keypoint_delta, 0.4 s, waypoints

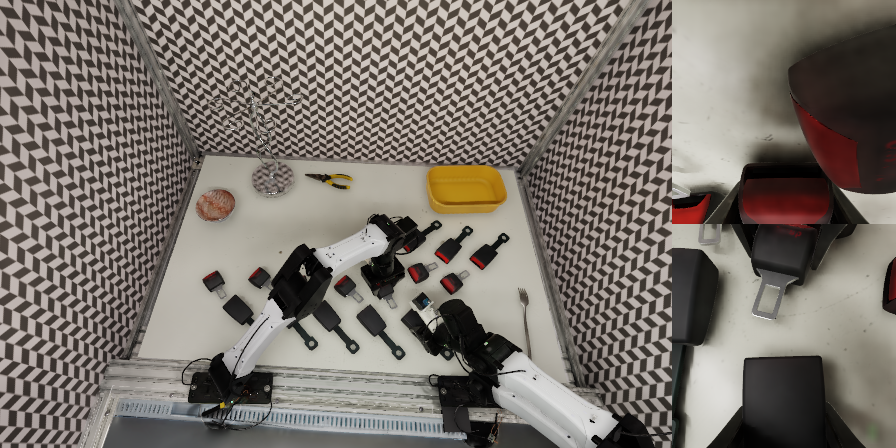R 225 951 274, -43 77 47, 74 1 67, 49. L 135 949 377, 11 97 -22, 90 0 43, 50. Camera 971, 0 85 53, 100 0 0

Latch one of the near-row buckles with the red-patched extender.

R500500500511500510489500490 L500495485490500508528501506
